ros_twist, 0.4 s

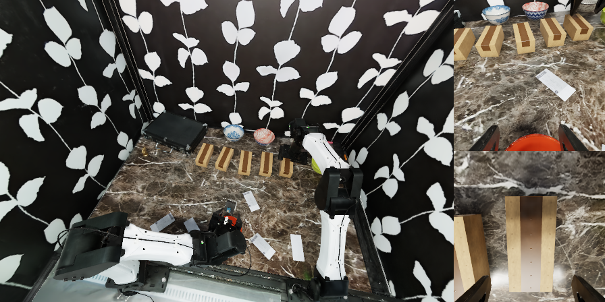R 503 -260 84, 23 -5 -97, -18 -98 0, 76. L 210 6 107, 86 -23 -45, -27 -96 -3, 60. Camera -61 19 797, 64 2 -77, 7 -100 3

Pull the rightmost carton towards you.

right_twist: {linear: {x: 0.000, y: 0.000, z: 0.000}, angular: {x: 0.00, y: 0.00, z: 0.00}}
right_gripper: {position: 0.075}
left_twist: {linear: {x: 0.000, y: -0.001, z: 0.001}, angular: {x: 0.00, y: 0.00, z: 0.00}}
left_gripper: {position: 0.060}
